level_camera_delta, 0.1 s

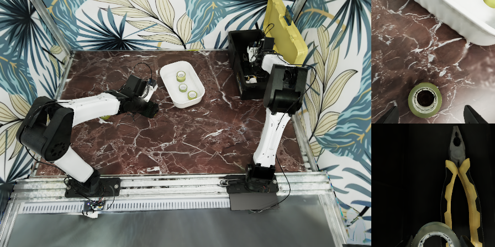R 314 786 723, -9 83 54, 99 4 11, 45. L -147 777 500, 28 84 45, 87 -3 -49, 67. Camera 842, 1 88 47, 100 -1 0

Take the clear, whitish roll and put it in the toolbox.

R498530500497500496488 L495501503501500504501
